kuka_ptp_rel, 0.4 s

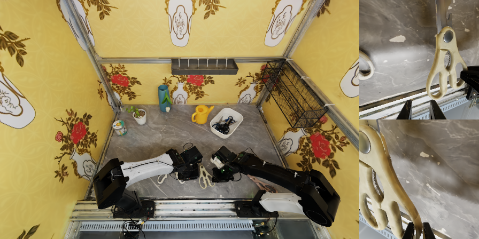R joints 43 72 39 -45 -19 34, 128 -110 66, -9 37 -92, 18 -91 -38, 8. L joints -62 86 57 -41 12 -63, 133 3 103, -1 -39 -92, 0 -92 39, 19. Camera -126 69 888, 63 1 -77, 0 -100 -1

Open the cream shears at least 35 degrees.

R: PTP_REL {A1 -0.54, A2 -1.25, A3 -5.71, A4 5.95, A5 1.20, A6 4.58}
R: GRIP(0.0)
L: GRIP(17.9)
